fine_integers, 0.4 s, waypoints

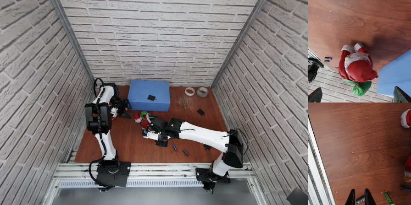R 145 45 140, 9 22 -97, 99 -9 7, 15. L 328 255 142, -11 -61 -79, 96 15 -25, 93. Camera -135 83 886, 61 1 -79, 7 -100 4
14533,4526,13957,-22248,-20415,-3355,1450,32845,25480,14192,16729,21290,-8275,9278

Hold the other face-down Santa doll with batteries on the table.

14531,4523,13938,-22249,-20420,-3340,1499,32760,22667,12624,17043,20798,-8911,9288
